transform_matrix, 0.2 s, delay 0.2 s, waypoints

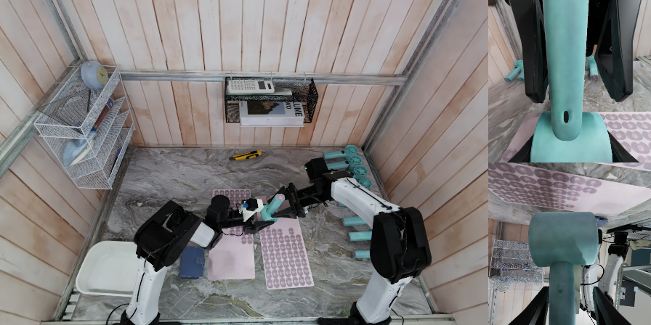R 325 -75 168, -10 89 -45, -98 -15 -10, 49. L 334 -66 110, 16 -98 -8, -98 -15 -11, 52. Camera -93 48 896, 64 -3 -76, -2 -100 3
right matrix: 0.155 -0.983 -0.097 0.325 -0.429 -0.155 0.890 -0.075 -0.890 -0.096 -0.446 0.168; gripper: 0.049
left matrix: -0.099 -0.983 0.156 0.334 -0.094 -0.147 -0.985 -0.066 0.991 -0.112 -0.078 0.110; gripper: 0.052

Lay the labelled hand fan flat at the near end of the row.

right matrix: 0.174 -0.982 -0.078 0.332 -0.443 -0.148 0.884 -0.075 -0.879 -0.119 -0.461 0.168
left matrix: -0.101 -0.983 0.156 0.333 -0.103 -0.146 -0.984 -0.066 0.990 -0.115 -0.086 0.109; gripper: 0.011
